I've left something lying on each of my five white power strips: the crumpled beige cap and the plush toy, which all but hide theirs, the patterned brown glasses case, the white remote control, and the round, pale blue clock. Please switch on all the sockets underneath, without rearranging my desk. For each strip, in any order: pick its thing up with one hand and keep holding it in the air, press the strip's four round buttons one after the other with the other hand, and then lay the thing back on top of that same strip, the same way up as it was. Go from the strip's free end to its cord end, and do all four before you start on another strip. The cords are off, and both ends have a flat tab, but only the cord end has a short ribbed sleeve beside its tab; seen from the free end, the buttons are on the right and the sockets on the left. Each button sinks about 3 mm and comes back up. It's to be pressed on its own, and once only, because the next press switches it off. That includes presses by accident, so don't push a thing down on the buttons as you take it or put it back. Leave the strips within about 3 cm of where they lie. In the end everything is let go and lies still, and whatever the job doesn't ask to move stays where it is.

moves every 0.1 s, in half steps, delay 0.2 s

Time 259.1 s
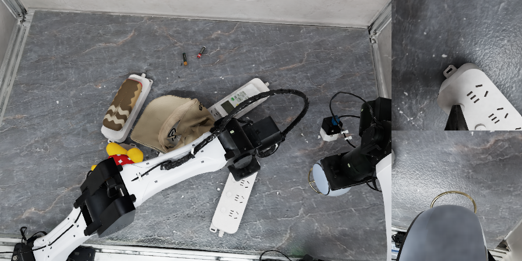C570 R578678285501600499597500523044 L528701300518598509543500410000

L493440449503510495500
L501444475504506493500
L502444489503504490500
L508436498506502487500
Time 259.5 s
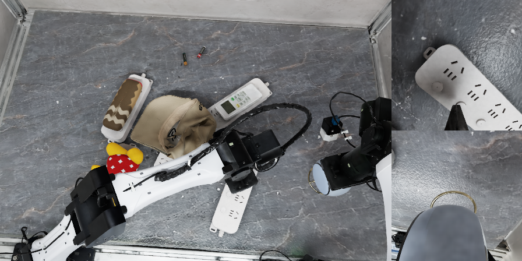C570 R578678285501600499597500523044 L525699291515599506538500408000

L508434498506502487500
L507436500506502487500
L507434500506502487500
L507438500507502488500
L505452499505502491500
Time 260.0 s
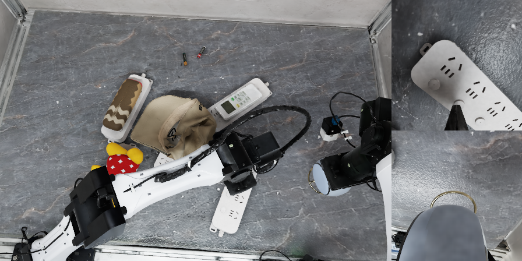C570 R578678285501600499597500523044 L525698291516599507538500407000

L505474499
L504494498
L504504498
L504504500
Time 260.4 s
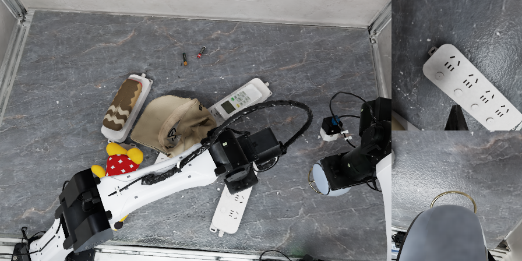C570 R578678285501600499597500523044 L525691291520598508537500407000

L504504500
L503506502
L502510501
L502510501
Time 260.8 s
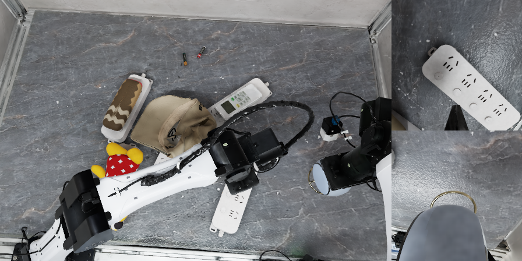C570 R578678285501600499597500523044 L526691290520598508537500407000

L502510501
L502510501
L500510500
L500510500
L500524500497500505500
L497536501496500507500
L496546500497500510500
L494546499497500510500
L494542499497500510500
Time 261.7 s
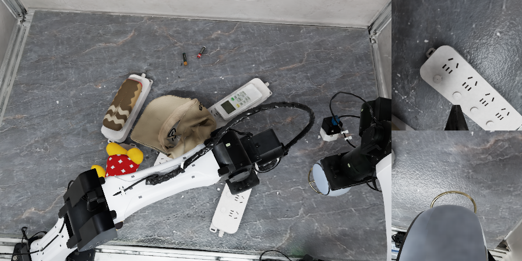C570 R578678285501600499597500523044 L526694291518598508537500407000

L494540499495500509500
L494534499496500507500
L494528499497500505500
L494522499
